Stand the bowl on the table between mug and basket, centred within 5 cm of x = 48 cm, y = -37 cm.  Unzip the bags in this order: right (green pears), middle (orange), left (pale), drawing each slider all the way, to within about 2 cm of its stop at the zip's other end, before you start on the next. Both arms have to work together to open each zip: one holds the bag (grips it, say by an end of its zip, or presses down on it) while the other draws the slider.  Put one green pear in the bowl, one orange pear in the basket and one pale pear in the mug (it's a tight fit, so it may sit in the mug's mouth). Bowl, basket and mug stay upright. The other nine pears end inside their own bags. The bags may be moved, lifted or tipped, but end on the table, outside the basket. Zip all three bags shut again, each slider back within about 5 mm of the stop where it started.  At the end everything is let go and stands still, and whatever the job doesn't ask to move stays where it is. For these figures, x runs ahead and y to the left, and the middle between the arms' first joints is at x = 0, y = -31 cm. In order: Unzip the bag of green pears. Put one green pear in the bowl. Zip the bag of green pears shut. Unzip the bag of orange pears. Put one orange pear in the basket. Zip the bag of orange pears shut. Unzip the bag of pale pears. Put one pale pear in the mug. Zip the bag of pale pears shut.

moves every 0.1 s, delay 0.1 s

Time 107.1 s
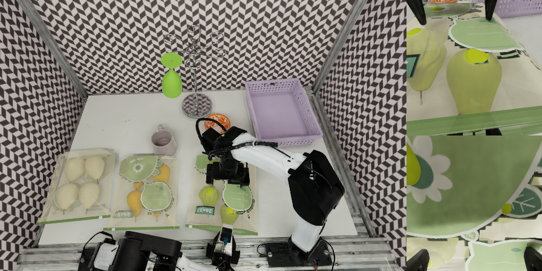C557 R517698328500599486600499493095 L515711296522533592597498477022

R500521526509502496500 L499499502
R500521527510502496500
R500521527510502496500
R500521527510502496500
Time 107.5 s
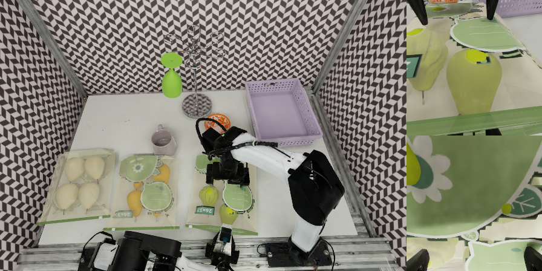C557 R517698328500599486600499493095 L515711296522533592597499477022

R500521526509502496500
R501521526509502495500 L501499500500500500528
R501521526509502495500 L500499500500500500528
R500521527510502496500 L501499500500500499517
